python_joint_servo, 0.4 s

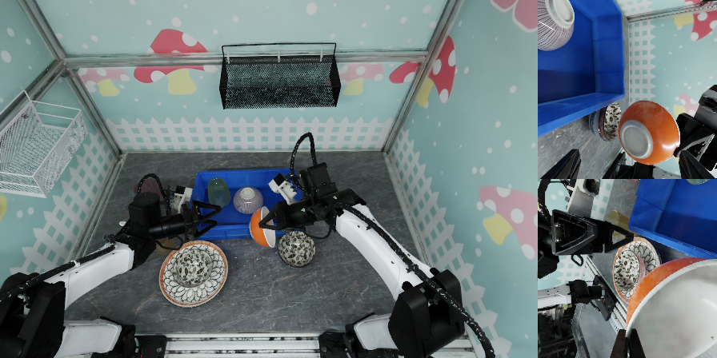R joints 23 79 66 -42 -48 19, 254 -60 235, 6 83 -55, 37 -53 -76, 3. L joints -17 76 34 21 47 -65, 304 84 191, 39 -88 -26, -3 -29 96, 75. Camera -127 -69 884, 64 0 -77, -1 -100 0
right.servo_j([0.396, 1.387, 1.159, -0.738, -0.841, 0.332])
right.gripper.move(0.003)
left.servo_j([-0.299, 1.333, 0.601, 0.363, 0.827, -1.139])
left.gripper.move(0.075)

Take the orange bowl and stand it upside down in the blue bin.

right.servo_j([0.377, 1.345, 1.068, -0.337, -1.019, 0.609])
right.gripper.move(0.000)
left.servo_j([-0.356, 1.308, 0.476, 0.773, 0.836, -1.475])
